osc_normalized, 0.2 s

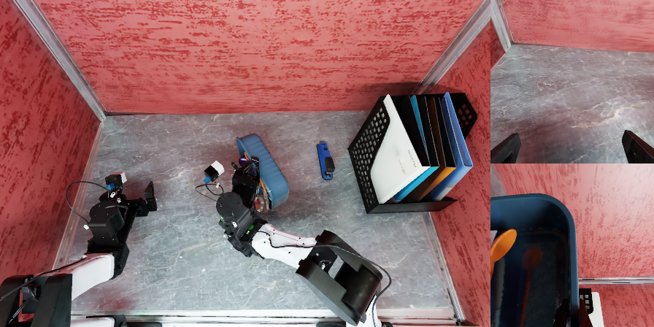R 421 -41 204, 94 -34 1, -2 -1 100, 5. L 389 313 107, 94 0 -34, 3 -100 8, 90. Camera 51 -7 871, 48 -1 -88, 0 -100 1

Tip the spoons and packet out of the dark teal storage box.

[0.066, -0.066, 0.019, -0.132, 0.027, -0.012, 1.00, 0.000, 0.000, 0.000, 0.000, 0.000, 0.000, -1.00]
